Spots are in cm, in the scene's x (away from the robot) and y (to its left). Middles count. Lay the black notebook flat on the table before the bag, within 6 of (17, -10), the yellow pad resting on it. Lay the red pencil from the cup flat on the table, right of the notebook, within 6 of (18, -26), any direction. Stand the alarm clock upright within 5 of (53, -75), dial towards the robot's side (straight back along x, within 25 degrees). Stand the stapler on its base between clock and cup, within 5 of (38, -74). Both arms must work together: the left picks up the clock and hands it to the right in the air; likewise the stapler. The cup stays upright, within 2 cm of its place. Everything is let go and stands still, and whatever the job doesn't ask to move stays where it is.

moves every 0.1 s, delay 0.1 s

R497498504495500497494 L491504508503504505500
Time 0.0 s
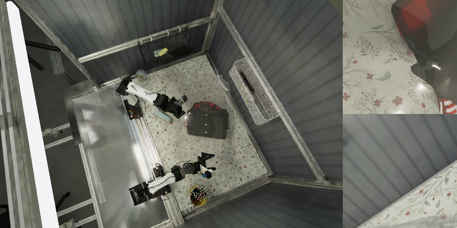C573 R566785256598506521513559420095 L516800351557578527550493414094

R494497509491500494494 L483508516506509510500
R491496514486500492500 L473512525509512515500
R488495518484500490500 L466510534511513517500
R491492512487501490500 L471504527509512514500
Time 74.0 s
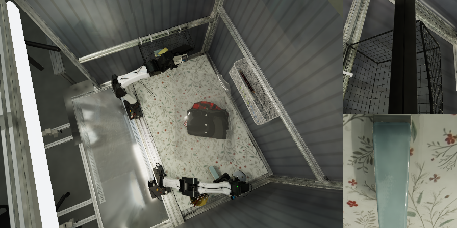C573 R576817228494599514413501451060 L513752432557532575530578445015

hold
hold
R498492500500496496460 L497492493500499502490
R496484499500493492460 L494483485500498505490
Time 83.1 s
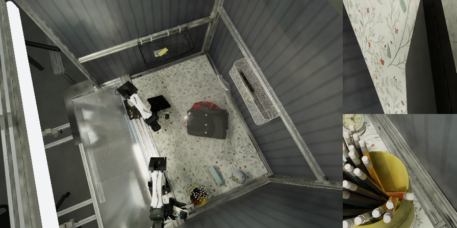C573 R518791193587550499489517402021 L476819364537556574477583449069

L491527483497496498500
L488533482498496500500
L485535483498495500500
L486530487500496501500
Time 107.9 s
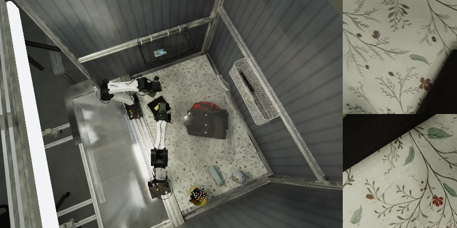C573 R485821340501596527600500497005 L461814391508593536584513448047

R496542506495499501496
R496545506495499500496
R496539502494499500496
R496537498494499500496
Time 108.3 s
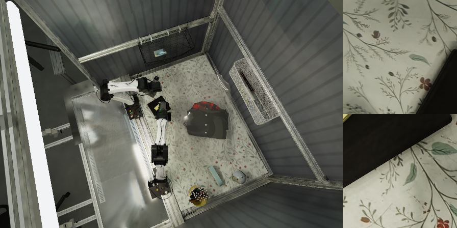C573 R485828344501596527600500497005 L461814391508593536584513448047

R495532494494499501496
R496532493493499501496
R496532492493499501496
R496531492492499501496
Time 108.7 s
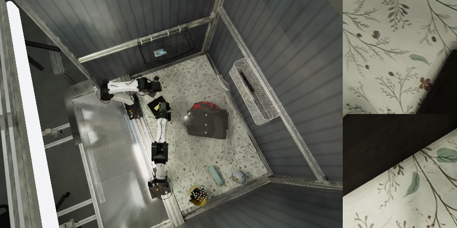C573 R485832344501596527600500497005 L461814391508593536584513448047

R496529491493499500496
R496528491493499500497
R496528491493499500497
R496527491493499501497
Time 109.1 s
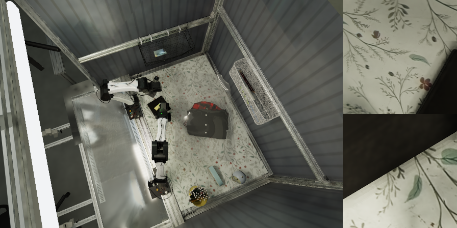C573 R485835344501597526600500497005 L461814391508593536584513448047

R496526491493499501497
R496523491493499501497
R496521491494499500497
R496520491494499500497
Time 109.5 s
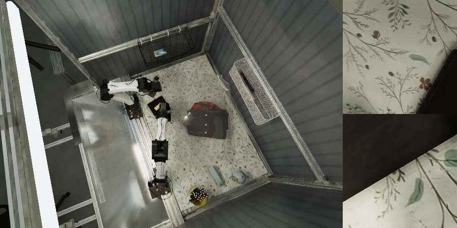C573 R485837344501597525600500497005 L461814391508593536584513448047

R496519491494499500497
R496517491494499501497
R497510493496499500497
R499502496
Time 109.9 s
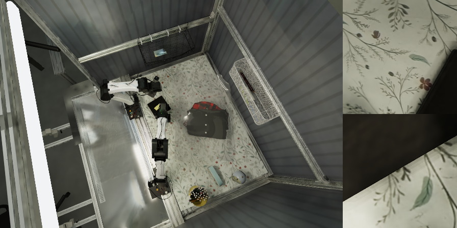C573 R484841343500598521600500498005 L461814391508593536584513448047

R500498499
R500496500
R500497500
R500497500
R500497500
R500497500
R500497500
R500497500
R500497501
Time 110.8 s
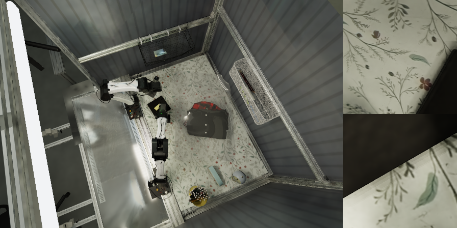C573 R484842342500598519600500498005 L461814391508593536584513448047

R500497501
R500497501
R500497502501500500532
R500497502501500500532
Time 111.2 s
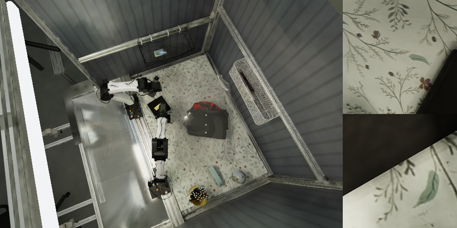C573 R484842341500598519600500498013 L461814391508593536584513448047

R500497502501500500522
R500497502
R500497502
R500497502
R501485498500500500500
R501474493499500501500
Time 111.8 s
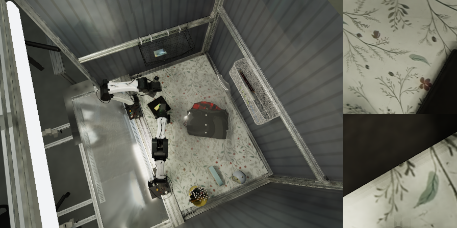C573 R484842342500598519600500498035 L461814391508593536584513448047

R505463482
R510454471
R515451462
R517456455
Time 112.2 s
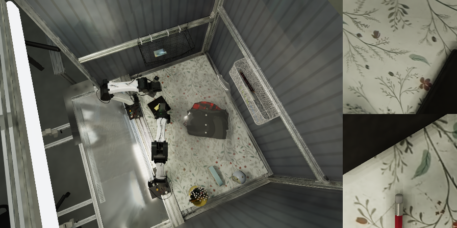C573 R485829337500598521600500500035 L461814391508593536584513448047

R517469459
R514480465497501500500
R508493476497500501500
R504501482497500501500
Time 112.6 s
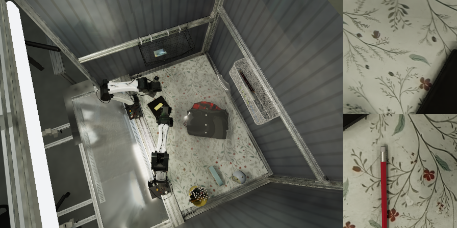C573 R489819329501597522600499499035 L461814391508593536584513448047

R503503488497501501500
R502504491
R503503492
R503503493
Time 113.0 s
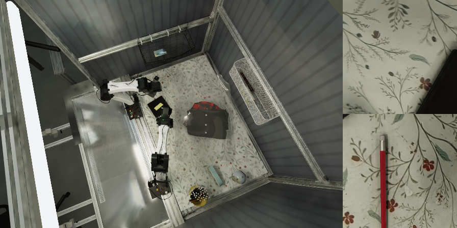C573 R489819327501598521600499500035 L461814391508593536584513448047

R502502494
R501500496
R500499498
hold
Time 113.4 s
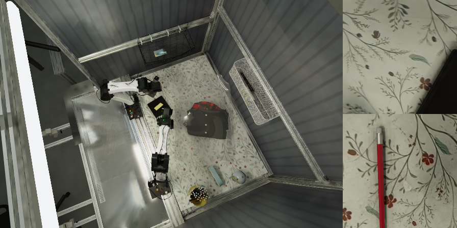C573 R490819326501598519600500499035 L461814391508593536584513448047

hold
hold
hold
hold
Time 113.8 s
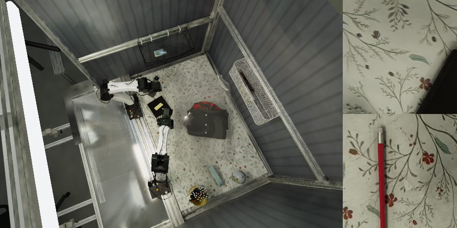C573 R490819325500598519600500499035 L461814391508593536584513448047

hold
hold
hold
hold
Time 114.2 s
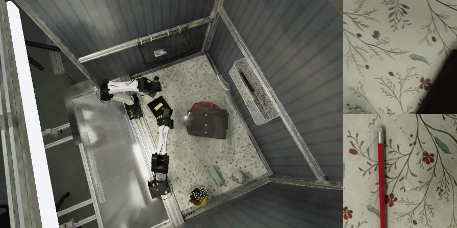C573 R490819325500598519600500499035 L461814391508593536584513448047

hold
hold
hold
hold
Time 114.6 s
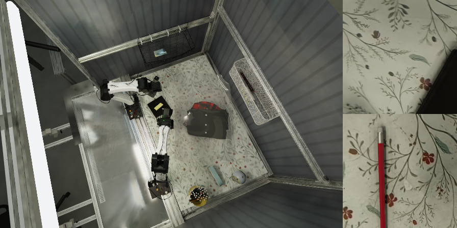C573 R490819325500598519600500499035 L461814391508593536584513448047

hold
hold
hold
hold
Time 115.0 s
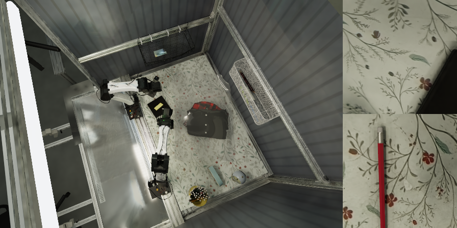C573 R490819325500598519600500499035 L461814391508593536584513448047

done
